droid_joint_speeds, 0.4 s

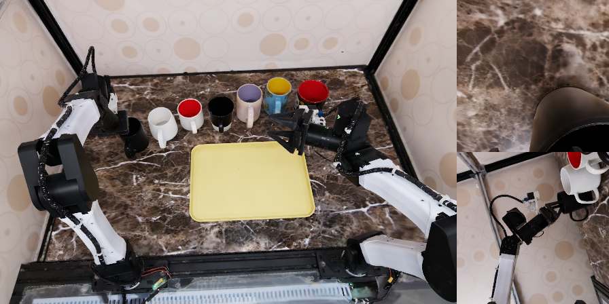R joints 15 70 38 19 -48 96, 308 -96 244, 45 88 -15, -31 0 -95, 50. L joints 9 109 83 -44 -1 4, 432 373 89, 34 6 -94, 10 -99 -3, 45. Camera -111 33 837, 51 -1 -86, -5 -100 -2

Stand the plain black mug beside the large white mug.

[0.00, 0.00, 0.00, 0.00, 0.00, 0.00, 0.46, 0.00, -0.09, 0.22, -0.41, -0.01, -0.02, 0.51]
